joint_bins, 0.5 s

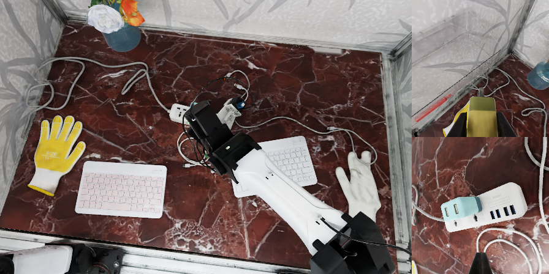R joints 45 115 85 -27 10 75, 377 32 97, 51 26 -82, -40 -77 -50, 0. L joints 5 91 127 -82 -33 -29, 330 423 428, 54 59 -60, 74 -68 0, 27. Camera 141 2 777, 29 3 -96, 12 -99 0

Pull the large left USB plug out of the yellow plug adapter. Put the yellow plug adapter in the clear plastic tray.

128 128 128 128 128 128 0 162 133 125 150 155 158 0
